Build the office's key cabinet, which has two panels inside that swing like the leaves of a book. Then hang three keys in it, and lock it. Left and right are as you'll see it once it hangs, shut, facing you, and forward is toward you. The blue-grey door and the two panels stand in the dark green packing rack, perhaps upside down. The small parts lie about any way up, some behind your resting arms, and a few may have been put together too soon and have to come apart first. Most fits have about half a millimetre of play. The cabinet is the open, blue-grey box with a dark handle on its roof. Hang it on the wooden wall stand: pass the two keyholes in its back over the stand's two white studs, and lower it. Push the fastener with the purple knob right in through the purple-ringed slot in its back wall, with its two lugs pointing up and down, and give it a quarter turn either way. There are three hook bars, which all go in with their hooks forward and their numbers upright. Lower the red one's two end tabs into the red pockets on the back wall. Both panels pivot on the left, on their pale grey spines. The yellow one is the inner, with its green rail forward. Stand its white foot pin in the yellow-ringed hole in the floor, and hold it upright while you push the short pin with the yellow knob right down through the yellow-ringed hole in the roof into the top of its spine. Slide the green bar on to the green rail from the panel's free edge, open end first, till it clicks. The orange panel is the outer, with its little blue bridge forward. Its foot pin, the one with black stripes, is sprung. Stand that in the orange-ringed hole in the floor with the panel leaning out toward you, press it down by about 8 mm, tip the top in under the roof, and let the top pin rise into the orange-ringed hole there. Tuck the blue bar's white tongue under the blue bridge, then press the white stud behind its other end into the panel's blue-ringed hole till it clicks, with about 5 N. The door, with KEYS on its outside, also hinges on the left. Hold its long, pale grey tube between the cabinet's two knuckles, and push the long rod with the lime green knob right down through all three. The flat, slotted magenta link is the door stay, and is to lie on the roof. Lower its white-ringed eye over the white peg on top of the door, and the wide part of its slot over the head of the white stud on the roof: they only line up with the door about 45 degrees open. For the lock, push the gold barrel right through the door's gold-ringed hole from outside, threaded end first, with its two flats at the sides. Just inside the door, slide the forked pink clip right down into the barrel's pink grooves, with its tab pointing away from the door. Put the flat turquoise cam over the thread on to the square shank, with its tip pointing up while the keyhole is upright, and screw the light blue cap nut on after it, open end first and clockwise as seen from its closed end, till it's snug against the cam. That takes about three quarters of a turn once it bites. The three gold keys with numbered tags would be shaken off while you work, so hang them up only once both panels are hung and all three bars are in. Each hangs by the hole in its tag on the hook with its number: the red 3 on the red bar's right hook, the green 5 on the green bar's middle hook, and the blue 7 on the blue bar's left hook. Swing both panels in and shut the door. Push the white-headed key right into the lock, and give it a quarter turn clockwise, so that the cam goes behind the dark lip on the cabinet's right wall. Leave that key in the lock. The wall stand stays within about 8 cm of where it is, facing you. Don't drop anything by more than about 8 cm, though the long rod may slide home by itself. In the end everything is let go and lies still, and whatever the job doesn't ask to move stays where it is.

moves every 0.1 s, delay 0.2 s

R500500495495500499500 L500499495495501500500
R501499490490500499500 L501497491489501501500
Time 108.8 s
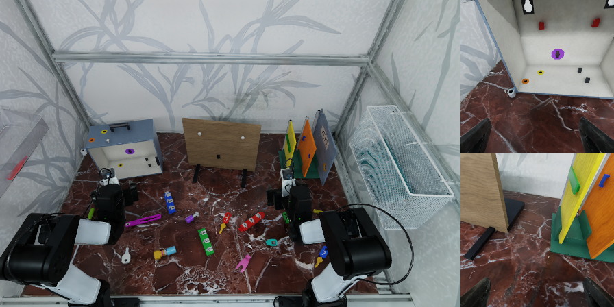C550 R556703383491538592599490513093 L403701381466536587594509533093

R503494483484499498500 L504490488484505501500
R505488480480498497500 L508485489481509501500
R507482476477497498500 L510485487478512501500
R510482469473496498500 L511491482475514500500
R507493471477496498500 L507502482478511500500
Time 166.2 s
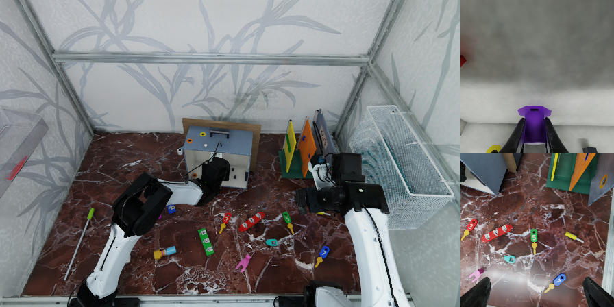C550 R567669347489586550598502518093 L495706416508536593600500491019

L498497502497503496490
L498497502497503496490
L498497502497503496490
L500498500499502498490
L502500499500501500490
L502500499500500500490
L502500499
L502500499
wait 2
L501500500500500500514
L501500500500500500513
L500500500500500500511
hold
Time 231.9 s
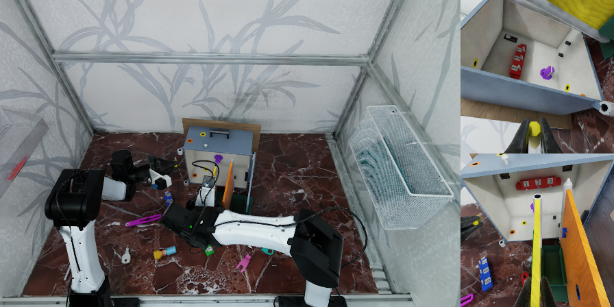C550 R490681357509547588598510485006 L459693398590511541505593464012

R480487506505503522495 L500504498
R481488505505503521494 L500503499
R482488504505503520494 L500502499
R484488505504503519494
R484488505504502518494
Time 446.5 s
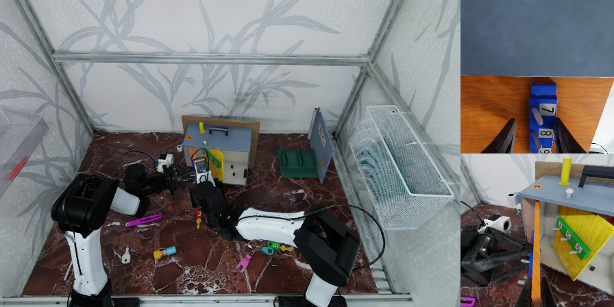C550 R483678373469532590595501532006 L475688386593501537500400502040

L500494502
L500494502
L500495501
L500497501
hold
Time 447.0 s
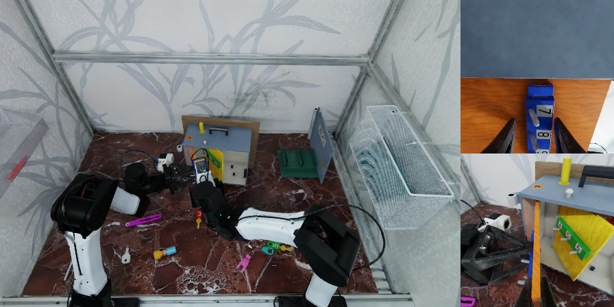C550 R483678373469532590595501532006 L475687386593500537500400501040

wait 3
L495499498
L490499496
L482499492
L476501488
L472504483
L471505481
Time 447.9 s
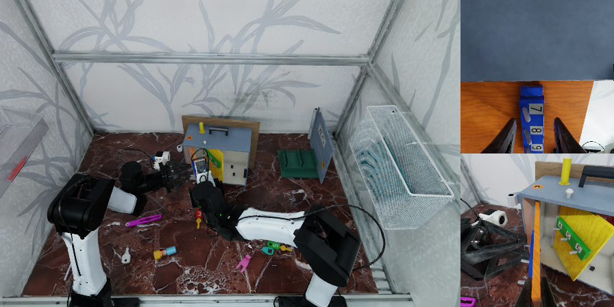C550 R483678373469532590595501532006 L470685386593499538500400499040

R494501497500505500495 L472505479
R487501494499509500495 L473505479499503500500
R482501495500516500495 L475505479499503500500
R480502495500518500495 L478505480499503500500
R484502497500515500495 L486505483498503499500
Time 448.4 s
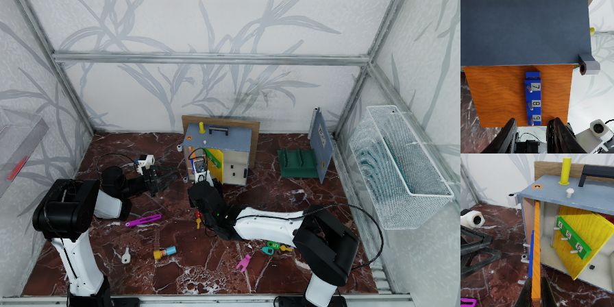C550 R481677372475533591596501526006 L457686382592499539500400498040

R486502498500513500495 L495505487498503499500
R486502498501512500495 L501505490497503499500
R486502498501512500495 L503506492496502499500
R489502499501510500495 L502508493496501499500
R490502499501509500495 L502508494496501499500
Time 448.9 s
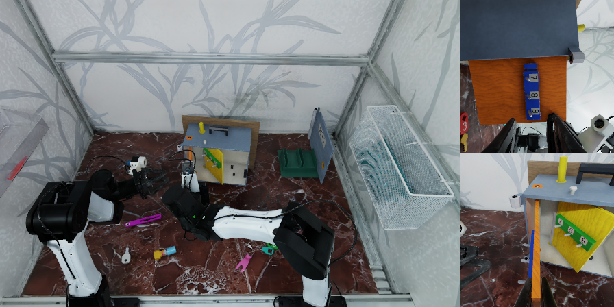C550 R475677371490533594600501510006 L453685379593498537500400496040

R490502500501509500495 L502508494495500499500
R490502500501509500495 L501507496495500499500
R490502500501509500495 L501506498496500500500
R492502500501508500495 L501503500
R494502500501506500495 L501503500
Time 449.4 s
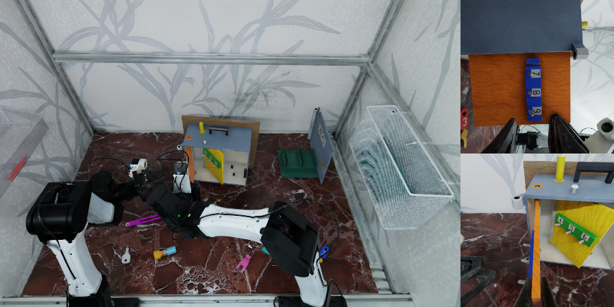C550 R471677371499533594600501500006 L453686378593499536499400498040

R497503500501504500495 L501502500
R498502500
R498502500
R498502500
R499502500
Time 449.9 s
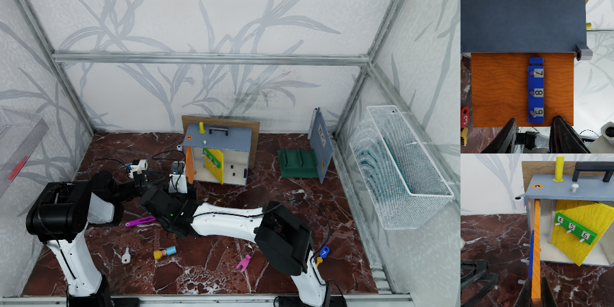C550 R470677371502533594600501497006 L453687378593500536499400501040

R499502500
R500502500
R500502500
R500502500501501500519
R500502500501501500519
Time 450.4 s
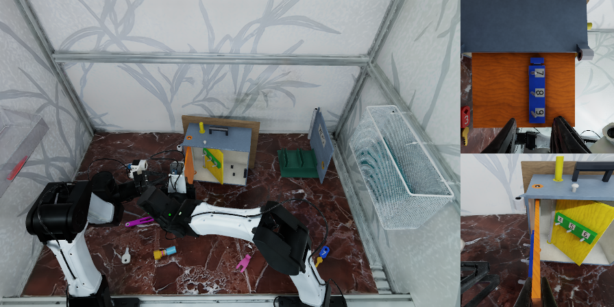C550 R470677371503533594600501496006 L453687378593500536499400500041

R501505499500500498514
R505524495495498491500
R507531493493497488500
R506529494493497489500
R504524495493497490500
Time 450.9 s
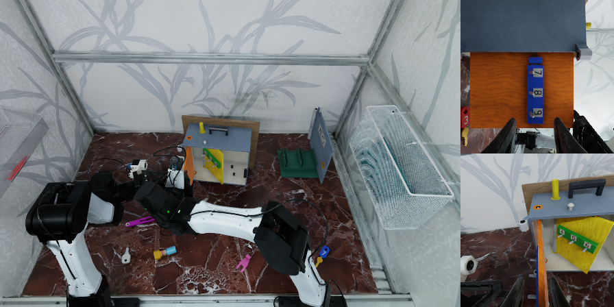C550 R469672372504527596599510493024 L453687378593500536500400500041

R502516496495497493500
R500511497496497495500
R500508498497498497500
R499504499
hold
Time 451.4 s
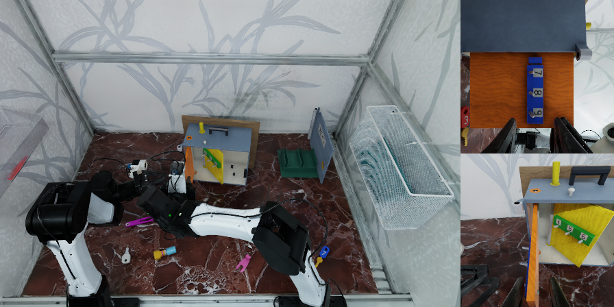C550 R470677371504532595600501495024 L453687378593500536500400500041

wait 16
R500498501
R500498501
R500498501
hold
hold
hold
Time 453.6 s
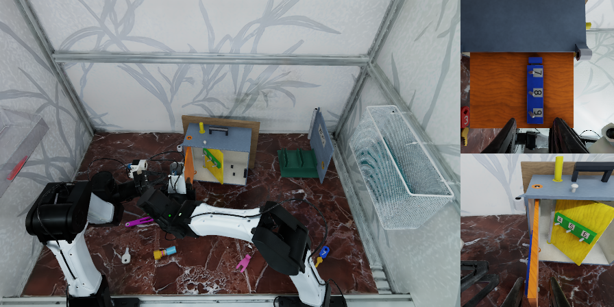C550 R470677371504532595600501496024 L453687378593500536500400500041

hold
R502499494500501500506 L495505504499496504500
R504498488500502499506 L491510508497491508500
R501497477498500497500 L486511508497488514500
R499495468497497496500 L482513508497485518500
R507497472493493493500 L479514506498485521500
R517499480489490490500 L477515504498486523500
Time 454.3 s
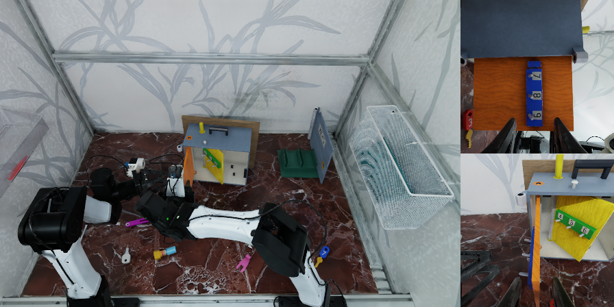C550 R468678366502534594600501497029 L451685379590507544509400497041

R527496492486486492500 L477515500497488525500
R529495499484482493500 L476511499498489526500
R532493512486480497500 L478507498499491524500
R531492520489480500500 L479506497499493523500
R526491522491480502500 L481508496498495520500
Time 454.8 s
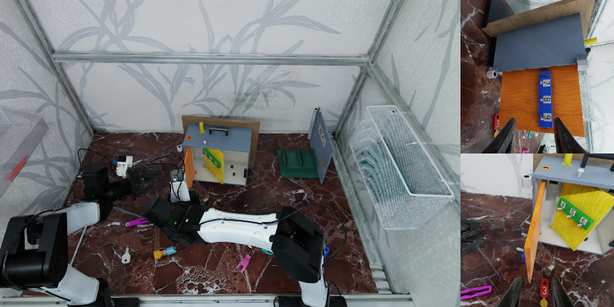C550 R475677362492547588599494512029 L444684378577528558536407496041

R522489522495481503500 L482506495498496519500
R520487521499481504500 L482503494498497519500
R523487521501481505500 L482499493499497519500
R514487513502484504500 L486499496499498514500
R516486513503488504500 L486499494499499514500
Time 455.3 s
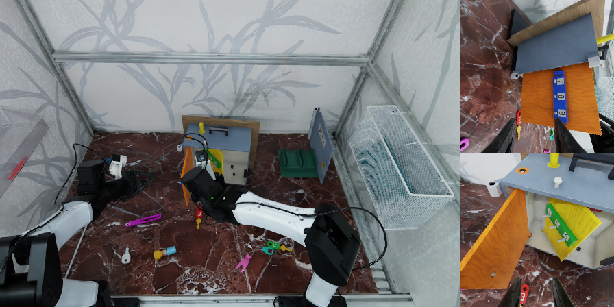C550 R489676374478554581596499527029 L439684376566544561556417498041

R519487513504491503500 L485500493498499515500
R528490516504494503500 L483496492499499517500
R524491513504496502500 L486494495500499513500
R516496516504497502500 L484494491500500516500
R509503519503498501500 L481495487498501520500
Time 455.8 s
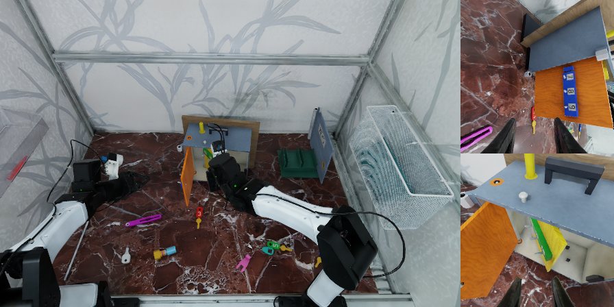C550 R500674383474552581595501531029 L435682373558553562569428497041

R505504514 L478492482498502524500
R503506509 L476489480498502526500
R500503503 L475491476497503527500
R498499500501497501500 L475495473495504527500
R499499500501497501500 L475496471493505527500
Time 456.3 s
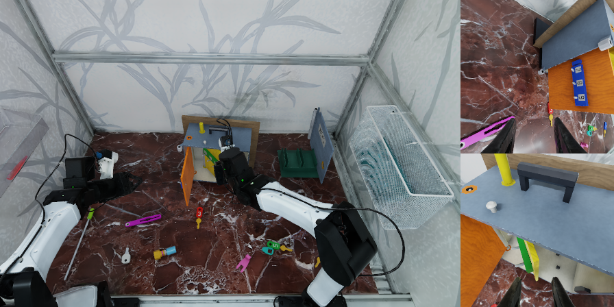C550 R502675387473550582595500531029 L429678368544565563585448494041

L475495470493506527500
L475494469492507526500
R501502499 L477494470492507524500
R501502498 L481496475492505519500
L484496478493505516500
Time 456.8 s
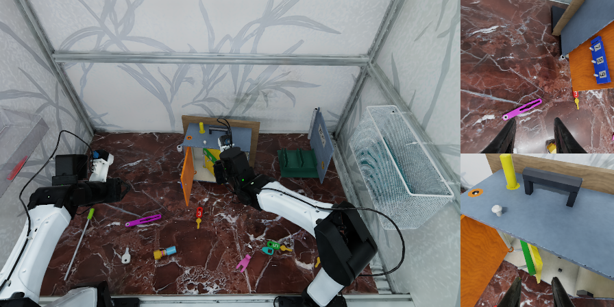C550 R501675388471549582594501533029 L421674359526577558596476488041

R501499499 L486496481494504514500
R501497500 L488493483495504512500
R501497500 L489492486496503510500
R501497500 L492493489497502508500
R501497500 L492494490497501507500
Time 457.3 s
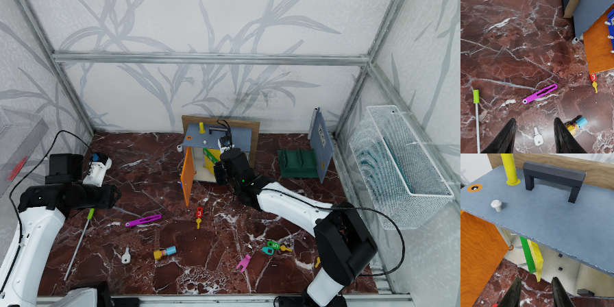C550 R501676387471550582594501533029 L417672353516583554598491484041

R501497500 L493493491498501506500
R501497500 L493490492498502506500
R501497499 L494489492499502505500
R500497499 L495492494499501504500
R500498500 L496495495498500503500
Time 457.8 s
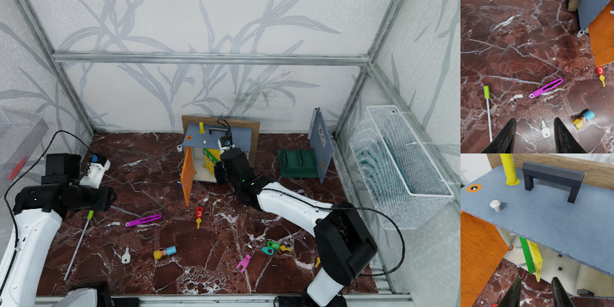C550 R501675387471550582594501533029 L416670351512584553598498481041

L497497496
L497497497
L498497498
L498496498
L498498499
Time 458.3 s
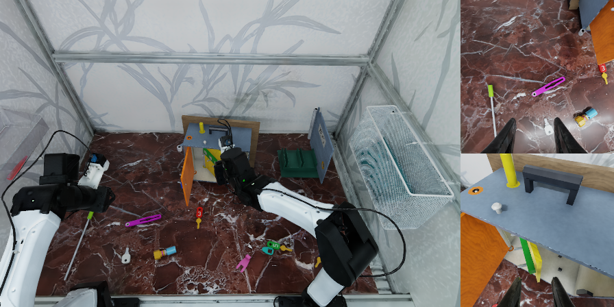C550 R501675387471549582594501533029 L415669350510584553598500481041

L499500499
L499502499
L500501499
hold
hold
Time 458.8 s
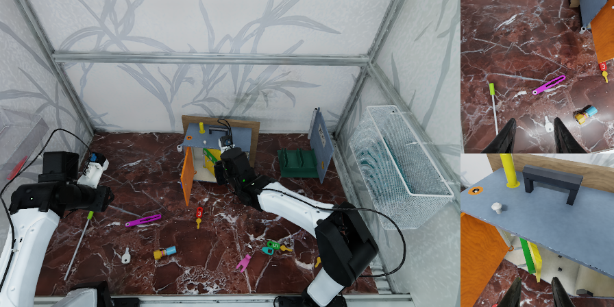C550 R501675387471549582594501533029 L415669350510585551598500481041

hold
R499504504
R497507508
R494511515
R492516522499500500500
R486514520
R482509515
R476502503
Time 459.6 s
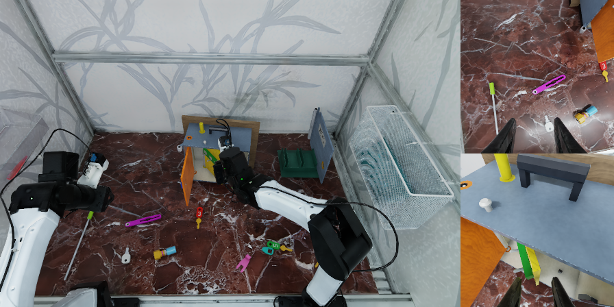C550 R501680391472551581595500532029 L415669350509585551598500481041

R474499495
R471499490
R473499490
R483501496
R488502499
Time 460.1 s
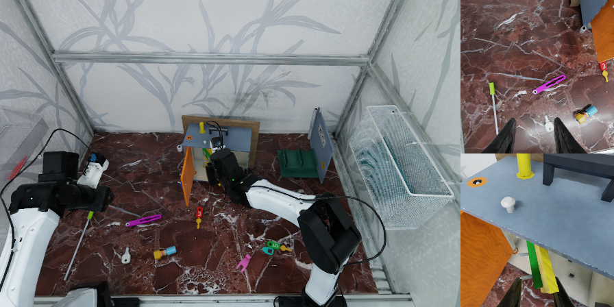C550 R492680389470550581594501535029 L415669350509585551598500481041

R489503500
R487504499
R485505497
R489506498
R490506499
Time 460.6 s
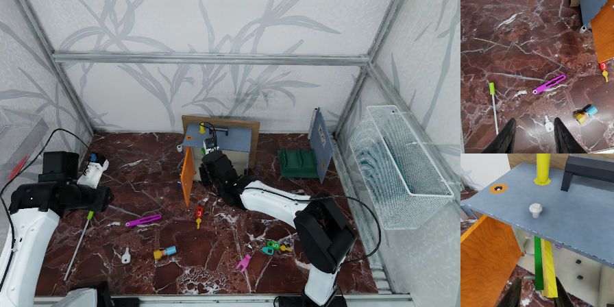C550 R489679388470549582594501534029 L415669350509585551598500481041

R490506499
R491507499
R489507498
R489507498
R489506499
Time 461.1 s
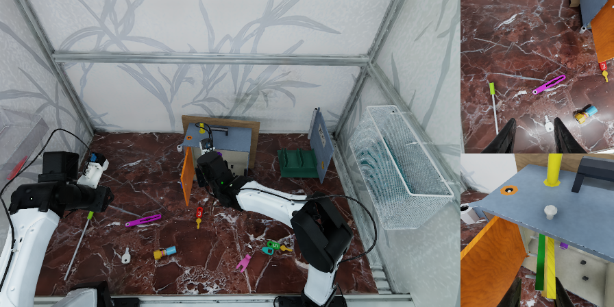C550 R486679388470549582594501533029 L415669350509585552598501481041

R491507499
R495507499
R496508500
R496507500
R496507500
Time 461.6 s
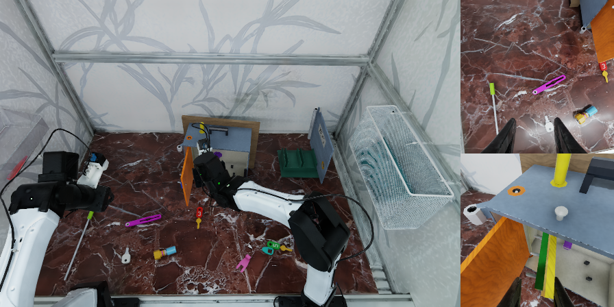C550 R484678387470548582594502533029 L415669350509585552598501481041

R497507499
R498504499
hold
hold
hold
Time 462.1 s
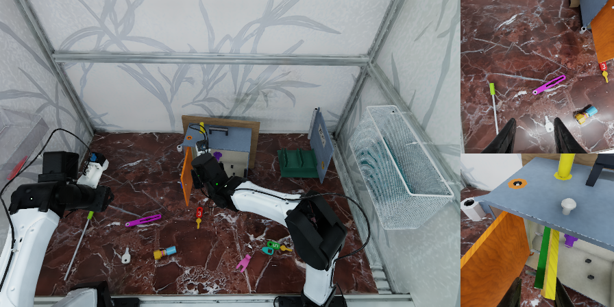C550 R484680387471550582594501533029 L415669350509585552598501481041

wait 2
R502498496 L512504504498501499500
R504496491 L524507509497502498500
R505495488 L535510513495503498500
R507493485499500500500 L537512515495502498500
R510491485 L532511514495500499500
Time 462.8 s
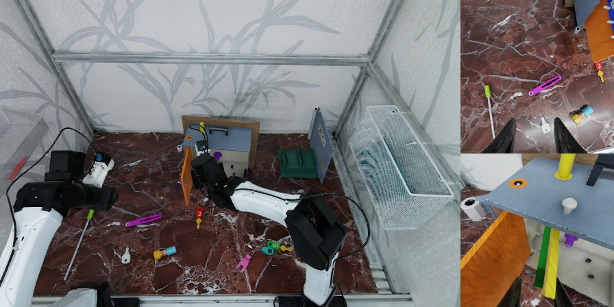C550 R483680387471550582594501533029 L422670351514586549597498476041

R513489482499500499500 L532510513497500500500
R515491478498500498500 L534510512497500501500
R516493475497499497500 L536510512498501502500
R527497476495498495500 L536511511
R538499478493498492500 L536511511499499502500
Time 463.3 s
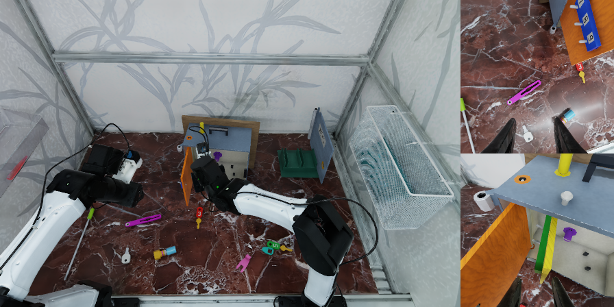C550 R485678381472552580594500533029 L439674355518588543595496469041

R545502479491497491500 L536510511
R548502482490496491500 L536510510501497502500
R551504482488495491500 L536511509502496502500
R551505481487494491500 L536512508502496501500
R536507482490494493500 L523509508502495501500
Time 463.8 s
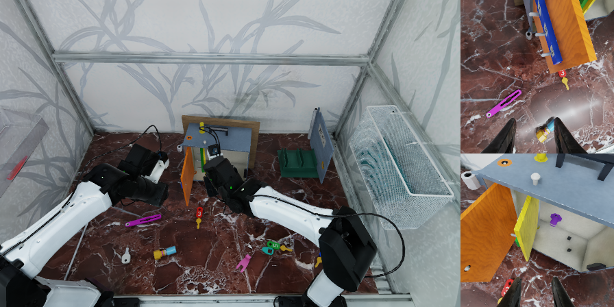C550 R499676375475561576594496534029 L456678357518589542594498465041

R534507480490494494500 L522510508502493500500
R537509479489494494500 L525512507502492500500
R544507477488494495500 L533515507502492500500
R536504481491495496500 L525513505501493500500
R534504479491495497500 L519519505500490500500
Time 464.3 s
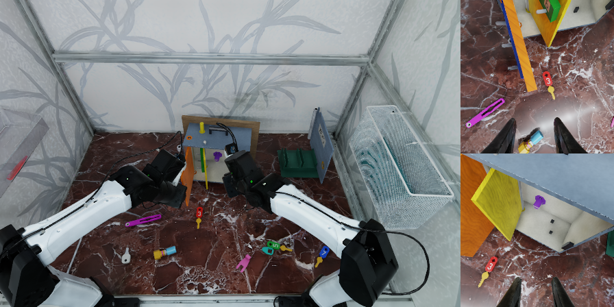C550 R514675372478570568593494536029 L469682358518588544594497467041

R534506476490495497500 L517523504499488501500
R541506474488495498500 L520531503498487501500
R533505478491496498500 L515526501498490502500
R531505475491496499500 L508527502498488501500
R532506473490496499500 L503528504498486501500
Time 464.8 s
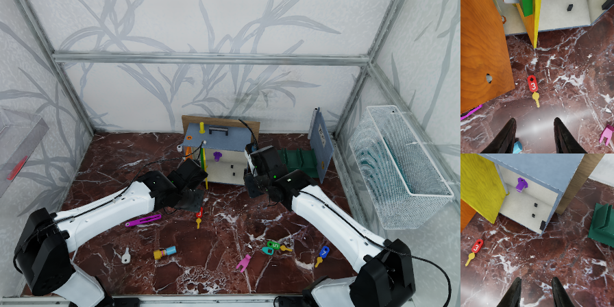C550 R530673368481576562593494535029 L479690357515589543597495476041

R538505470489497500500 L502535504497485502500
R530505475492498500500 L498532502496488503500
R526505473492498500500 L495533500496490504500
R528506471492498501500 L491534500496491505500
R536505468491500501500 L489541500496491506500
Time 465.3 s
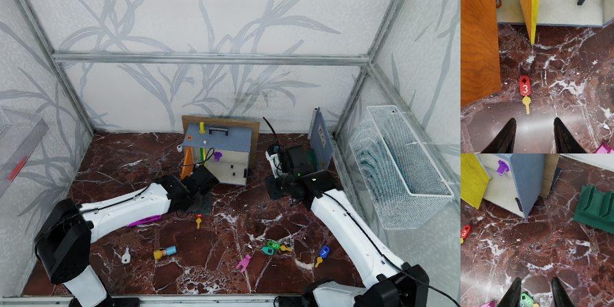C550 R542672362483580557594496534029 L482697359512590542599492489041

R527505473493499501500 L488538498496494507500
R523504473493499502500 L486537498496496508500
R522504474494500502500 L486533500497497507500
R525502474495502502500 L486533500497497508500
R521500476497502502500 L484533499496497508500
